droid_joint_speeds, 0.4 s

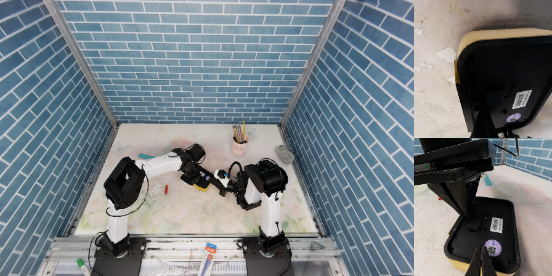R joints 19 119 21 81 -46 -15, 294 -77 54, 39 90 -21, 92 -39 2, 0. L joints -42 116 83 -44 6 -97, 301 2 55, 9 -23 -97, 79 -58 21, 1. Camera -135 -42 899, 65 -1 -76, -1 -100 1

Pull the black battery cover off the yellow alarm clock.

[0.00, 0.01, 0.00, 0.01, 0.00, 0.00, 1.00, 0.00, -0.01, 0.00, 0.00, 0.00, 0.00, 1.00]
